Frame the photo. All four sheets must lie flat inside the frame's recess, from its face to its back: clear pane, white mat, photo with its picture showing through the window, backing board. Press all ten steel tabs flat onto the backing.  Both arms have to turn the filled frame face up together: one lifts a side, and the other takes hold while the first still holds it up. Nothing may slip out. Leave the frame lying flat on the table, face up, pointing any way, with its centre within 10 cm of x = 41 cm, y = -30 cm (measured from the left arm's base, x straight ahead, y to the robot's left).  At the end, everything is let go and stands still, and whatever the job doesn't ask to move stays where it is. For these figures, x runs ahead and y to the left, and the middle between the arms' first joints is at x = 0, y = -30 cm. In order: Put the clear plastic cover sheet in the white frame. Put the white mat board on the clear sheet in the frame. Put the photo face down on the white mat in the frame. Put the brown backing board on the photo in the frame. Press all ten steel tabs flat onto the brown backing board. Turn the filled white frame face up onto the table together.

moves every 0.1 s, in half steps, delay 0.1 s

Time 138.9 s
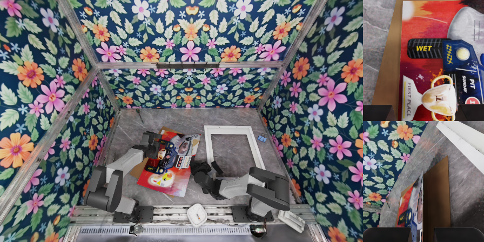C552 R513709335481529594552584484001 L454717357521583552595496468027

R496498499 L431434596532530472500
L447448579529528477500
L461454568528524483500
L482452558528520492500
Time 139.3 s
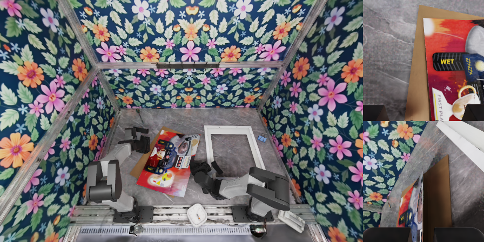C552 R512709335480529594551585484001 L443716364537577552591482462029

L489448553527514497500
L489446551526508503500
L487446552525502505500
L484448550525500507500
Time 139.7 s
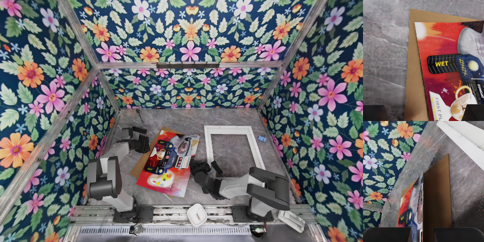C552 R512709335480530593551585484001 L444716365545573551587478456029

L482450549523500507500
L483456543521498506500
L488468528515498505500
L493482513507498504500
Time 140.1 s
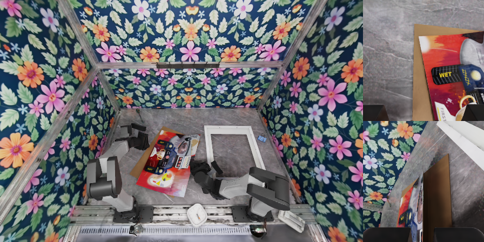C552 R512709335480530593551585484001 L442712370544570556587482454029

L495488505
L495488503
L495490503
L498494502
